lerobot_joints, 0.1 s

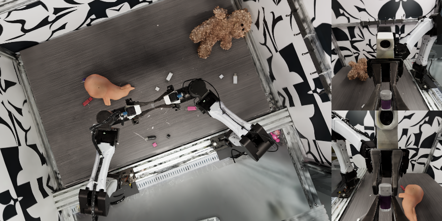R joints 25 81 47 35 -64 -2, 261 -13 293, 1 100 0, 100 -1 6, 16. L joints -26 82 55 31 66 1, 260 1 321, -5 -100 0, -100 5 -6, 17. Camera 172 -28 1389, 5 -1 -100, -34 -94 0
{"right_j1.pos": 24.8, "right_j2.pos": 81.0, "right_j3.pos": 47.0, "right_j4.pos": 35.0, "right_j5.pos": -63.9, "right_j6.pos": -2.2, "right_grip.pos": 18, "left_j1.pos": -25.9, "left_j2.pos": 82.1, "left_j3.pos": 54.7, "left_j4.pos": 30.7, "left_j5.pos": 65.8, "left_j6.pos": 1.5, "left_grip.pos": 19}

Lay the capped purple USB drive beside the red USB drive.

{"right_j1.pos": 25.2, "right_j2.pos": 83.1, "right_j3.pos": 44.0, "right_j4.pos": 38.7, "right_j5.pos": -64.1, "right_j6.pos": 0.5, "right_grip.pos": 38, "left_j1.pos": -25.5, "left_j2.pos": 82.7, "left_j3.pos": 52.9, "left_j4.pos": 28.6, "left_j5.pos": 66.3, "left_j6.pos": 1.5, "left_grip.pos": 11}
